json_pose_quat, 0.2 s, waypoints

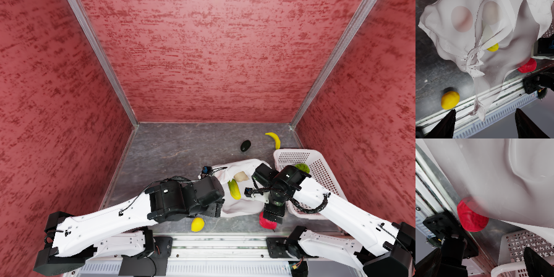R 128 -212 134, -5 -12 -99, 94 -35 0, 90. L 118 39 230, 28 -41 -87, -28 -90 33, 65. Camera -51 57 799, 63 0 -77, 0 -100 1
{"right": {"position": [0.128, -0.212, 0.134], "rotation": [0.037, 0.820, 0.568, -0.055], "gripper": 0.090}, "left": {"position": [0.118, 0.039, 0.230], "rotation": [0.193, 0.960, -0.112, 0.169], "gripper": 0.065}}

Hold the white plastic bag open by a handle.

{"right": {"position": [0.118, -0.209, 0.133], "rotation": [0.029, 0.815, 0.572, -0.085], "gripper": 0.091}, "left": {"gripper": 0.066}}
